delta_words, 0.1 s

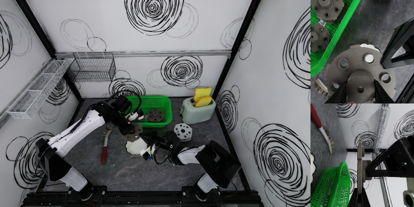R -83 697 397, -92 2 38, -2 -100 1, 6. L -141 670 419, 32 93 17, 50 -1 -87, 43. Camera 882, -1 74 67, 100 1 0

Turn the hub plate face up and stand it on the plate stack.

R right 0 tipaway 0 close 6 L right 0 open 14
